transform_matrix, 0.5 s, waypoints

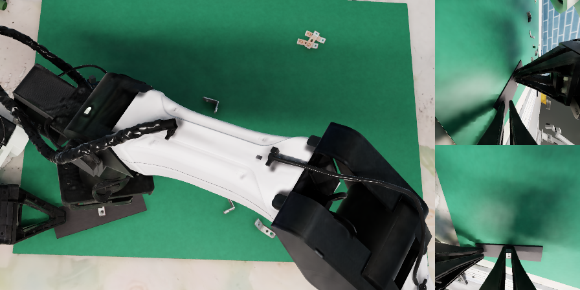R 221 74 23, -5 14 -99, 16 -98 -15, 7. L 194 132 19, 7 -85 -52, -17 -52 84, 7. Camera 1 -3 854, 32 -8 -94, -4 -100 7
right matrix: 0.985 0.163 -0.053 0.221 0.169 -0.975 0.143 0.074 -0.028 -0.150 -0.988 0.023; gripper: 0.007
left matrix: 0.983 -0.172 0.067 0.194 -0.034 -0.522 -0.853 0.132 0.182 0.836 -0.518 0.019; gripper: 0.007

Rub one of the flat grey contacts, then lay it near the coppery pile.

right matrix: 0.983 0.180 -0.036 0.233 0.182 -0.980 0.077 0.034 -0.021 -0.082 -0.996 0.021; gripper: 0.000
left matrix: 0.992 -0.105 0.063 0.184 -0.014 -0.608 -0.794 0.142 0.121 0.787 -0.605 -0.003
